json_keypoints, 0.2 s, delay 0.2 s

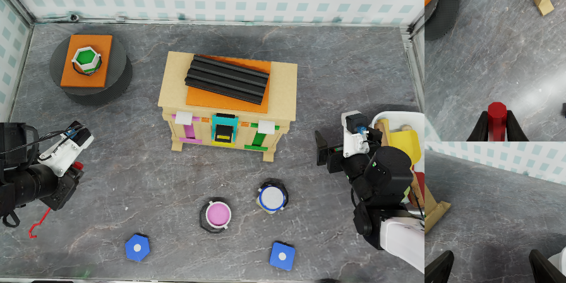R 383 -279 79, 90 13 -42, 21 -96 16, 88. L 253 291 145, 38 -9 -92, -55 -83 -14, 18. Camera 122 1 729, 33 2 -94, 3 -100 -1
{"right": {"points": [275.3, -294.9, 129.2, 371.7, -227.0, 70.6, 394.7, -331.6, 87.6]}, "left": {"points": [207.5, 302.2, 255.4, 242.3, 275.9, 142.0, 262.8, 306.8, 147.3]}}

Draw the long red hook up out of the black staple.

{"right": {"points": [275.3, -294.9, 129.3, 371.7, -227.0, 70.7, 394.7, -331.5, 87.7]}, "left": {"points": [192.9, 328.9, 204.6, 204.7, 317.5, 85.3, 217.8, 332.6, 86.8]}}
